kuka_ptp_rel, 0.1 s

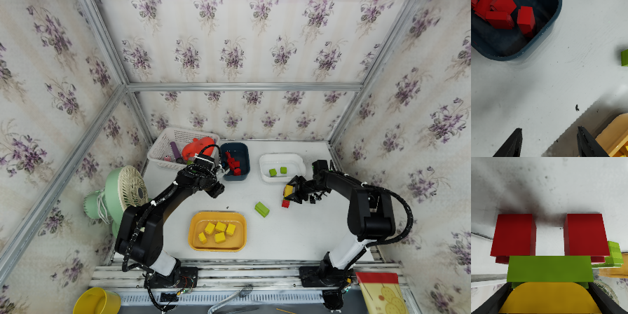R joints -4 102 62 -38 -41 109, 344 -204 72, 19 67 -72, -96 28 1, 69. L joints -22 90 65 -38 13 21, 338 132 127, 35 -36 -86, -71 -70 0, 50. Camera -123 64 889, 64 -1 -77, -1 -100 1

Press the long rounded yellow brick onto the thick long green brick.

R: GRIP(33.6)
L: GRIP(50.5)
